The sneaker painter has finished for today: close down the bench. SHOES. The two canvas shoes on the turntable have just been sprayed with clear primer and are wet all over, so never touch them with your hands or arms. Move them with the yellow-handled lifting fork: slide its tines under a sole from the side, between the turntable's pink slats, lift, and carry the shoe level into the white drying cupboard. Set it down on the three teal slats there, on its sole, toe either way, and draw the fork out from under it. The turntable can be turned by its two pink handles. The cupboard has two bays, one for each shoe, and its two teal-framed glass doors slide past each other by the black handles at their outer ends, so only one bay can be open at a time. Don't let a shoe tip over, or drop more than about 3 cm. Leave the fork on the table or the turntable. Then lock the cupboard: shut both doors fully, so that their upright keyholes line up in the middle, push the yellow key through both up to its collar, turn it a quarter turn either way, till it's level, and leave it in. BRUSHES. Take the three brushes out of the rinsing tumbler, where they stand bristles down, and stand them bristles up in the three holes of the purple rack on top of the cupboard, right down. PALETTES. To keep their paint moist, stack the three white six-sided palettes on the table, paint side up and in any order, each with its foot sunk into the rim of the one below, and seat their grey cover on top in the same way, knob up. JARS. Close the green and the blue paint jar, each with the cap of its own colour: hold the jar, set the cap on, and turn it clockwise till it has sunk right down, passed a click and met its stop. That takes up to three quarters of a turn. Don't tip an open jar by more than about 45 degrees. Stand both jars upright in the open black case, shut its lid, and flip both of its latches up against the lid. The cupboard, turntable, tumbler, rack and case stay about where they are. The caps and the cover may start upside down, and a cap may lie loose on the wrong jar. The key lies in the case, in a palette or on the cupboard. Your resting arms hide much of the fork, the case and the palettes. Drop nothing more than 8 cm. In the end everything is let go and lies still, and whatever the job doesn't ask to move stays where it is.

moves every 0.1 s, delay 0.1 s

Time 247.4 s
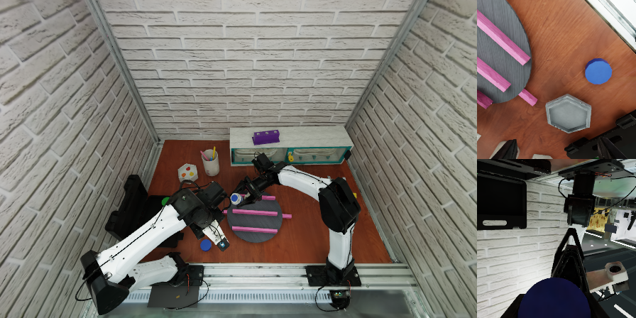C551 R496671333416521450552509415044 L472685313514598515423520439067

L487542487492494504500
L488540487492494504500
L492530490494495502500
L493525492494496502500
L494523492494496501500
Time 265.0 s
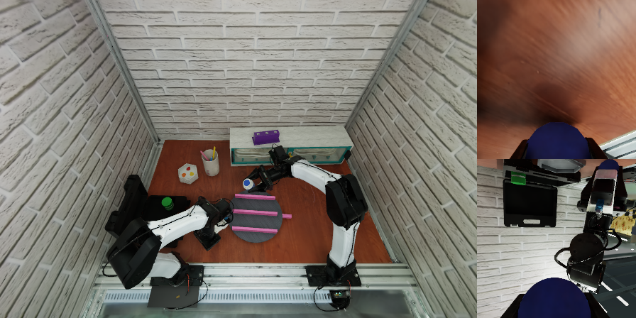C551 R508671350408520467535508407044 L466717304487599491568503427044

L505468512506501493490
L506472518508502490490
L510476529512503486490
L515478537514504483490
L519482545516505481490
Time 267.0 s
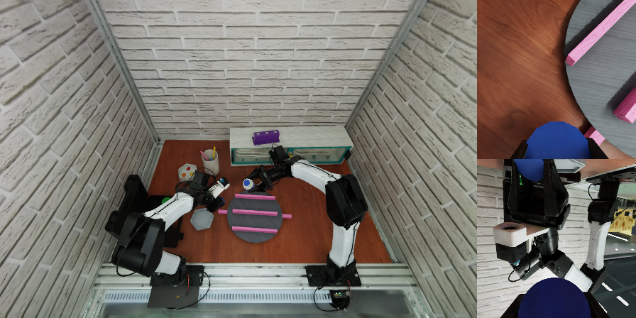C551 R508671350408520467535508407044 L481711353545581537566498425044

L518490544520506483490
L517490543519505484490
L514488533516505488490
L513485530516504489490
L512484528515504489490
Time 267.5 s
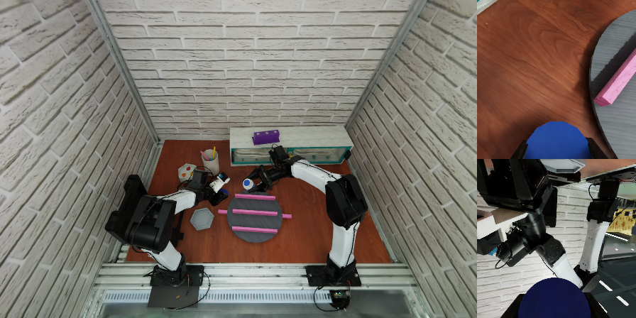C551 R508671350408520467535508407044 L485714365556569545564498423044

L510487527514503490490
L509488523512503491490
L508486521511503491490
L508485520511503492490
L507486520510502492490
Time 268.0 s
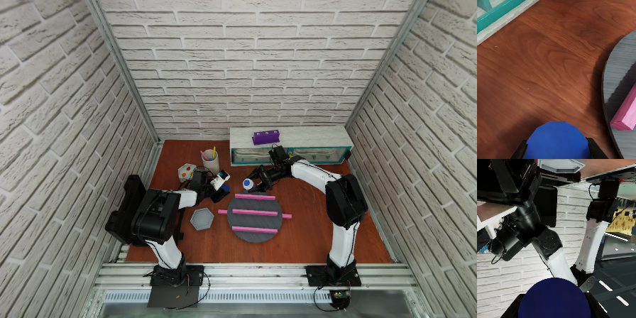C551 R508671350408520467535508407044 L487715371562561549563499422044

L507486520510502493490
L507485519510502493490
L506484517509502494490
L505482515509502495490
L504482514508502496490
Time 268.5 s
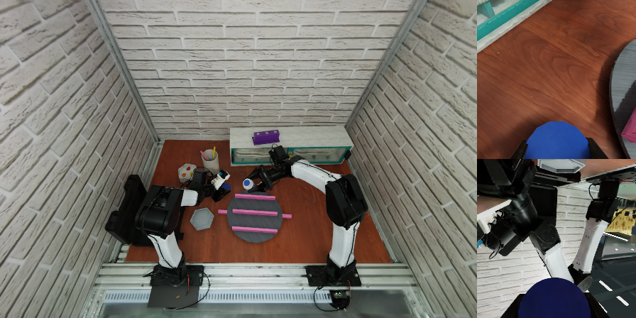C551 R508671350408520467535508407044 L488716373564558551562499422044

L504482513508502496490
L504483512507502496490
L504483512507502497490
L503486511506501497490
L502491507505501498490
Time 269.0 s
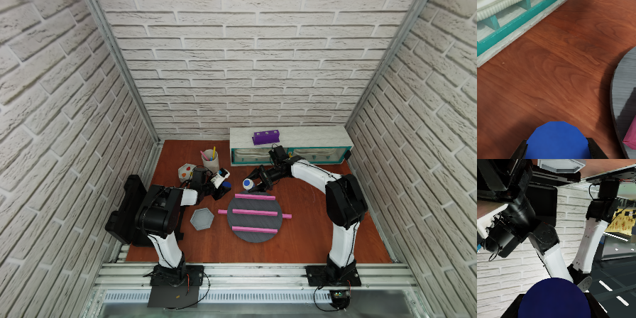C551 R508671350408520467535508407044 L489713376566554552562500421044

L501496503
hold
hold
L500502499
L499502499
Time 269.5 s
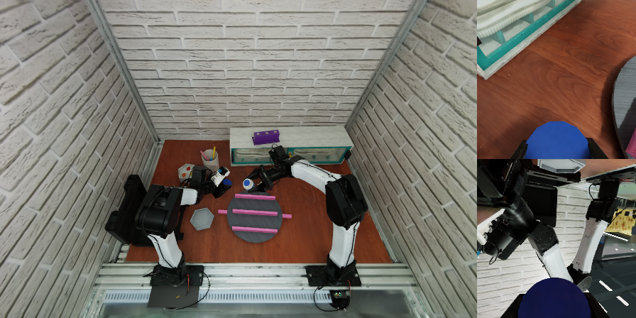C551 R508671350408520467535508407044 L489711377567551554561502421044

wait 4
L500508499
L500516499
L500520499
L499520497
L500515497
L500510498
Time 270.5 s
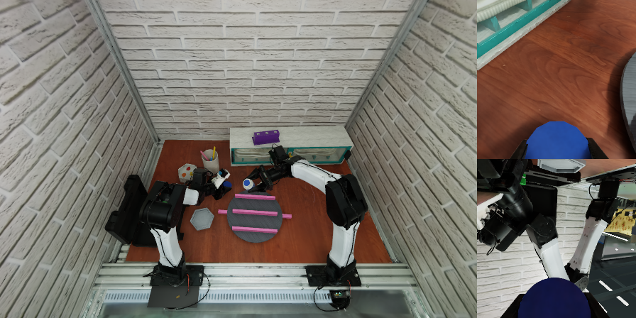C551 R508671350408520467535508407044 L489717377567552553561501421044

L500506499
L500504498
L500503497
L499503496
L499504496
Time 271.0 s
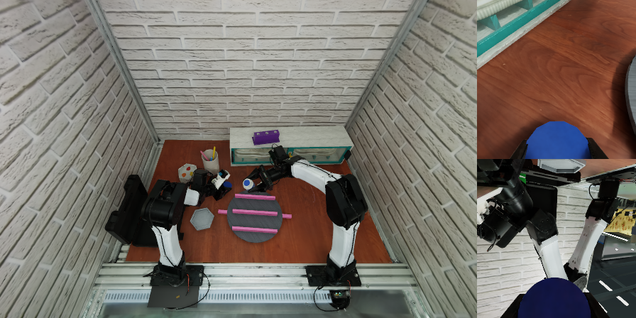C551 R508671350408520467535508407044 L489718378567551554561502421044

L500503496
L500502498499500501520
L500501499499500501520
L500501500499500501514
hold
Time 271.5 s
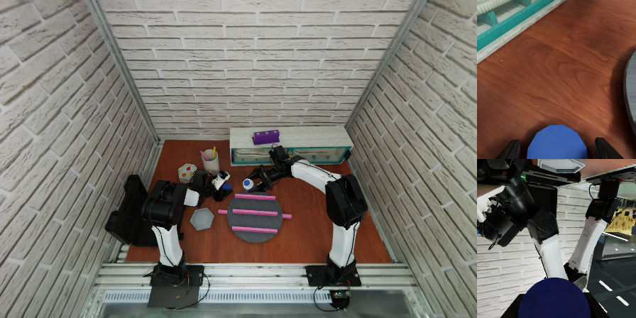C551 R508671350408520467535508407044 L489719377567551553561502421063

hold
hold
L497486498
L495472496
L493460497
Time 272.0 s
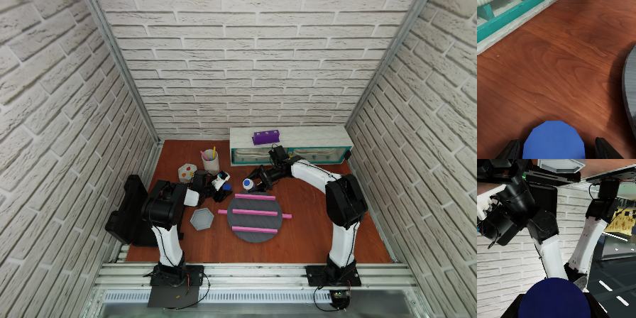C551 R508671350408520467535508407044 L489720376567553552561500421063

L492453499
L494466500499500503500
L497481499495500506500
L499493498490500511500
L499499497487499516500
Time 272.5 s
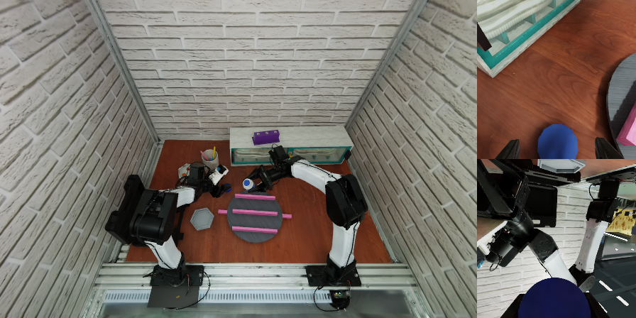C551 R508671350408520467535508407044 L487707376565555552561502421063

L498500497486499520500
L498502496484499522500
L495508494482499523500
L493514491480498524500
L492518488479498524500
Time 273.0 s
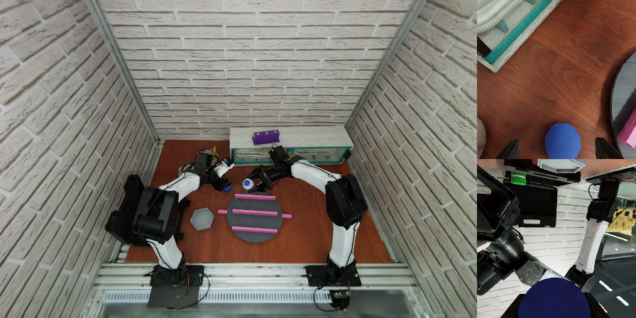C551 R508671350408520467535508407044 L487705378551574543561504421063

L491516487479498525500
L491513488480498525500
L491511488481498525500
L490510487480498525500
L489509486480498525500
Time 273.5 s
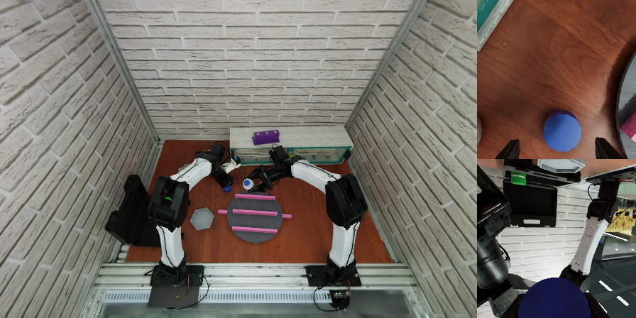C551 R508671350408520467535508407044 L487708378528592526559504420063

L488508486480497525500
L487507484479497525500
L487506483484497519500
L487504482488497513500
L486502482492497509500
